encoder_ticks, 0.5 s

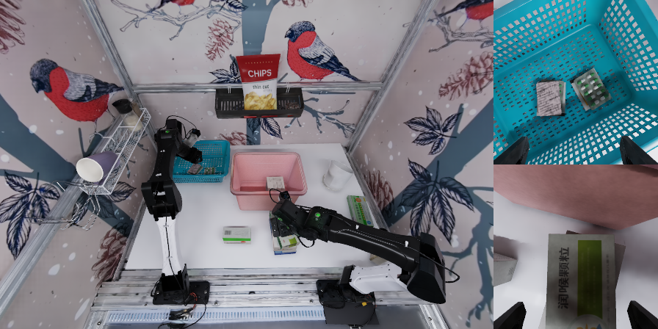R joints 57 75 58 -48 21 38, 210 -87 149, 49 13 -86, 24 -97 -1, 86. L joints 7 135 140 -70 15 32, 543 317 168, 40 -22 -89, -48 -88 -1, 77. Camera -122 61 886, 65 0 -76, -1 -100 0
2701,2905,2707,1497,2287,2485,86,2129,3586,3637,1246,2223,2410,77

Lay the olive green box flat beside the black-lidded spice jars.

2682,2940,2659,1544,2250,2487,87,2129,3586,3637,1246,2223,2410,76
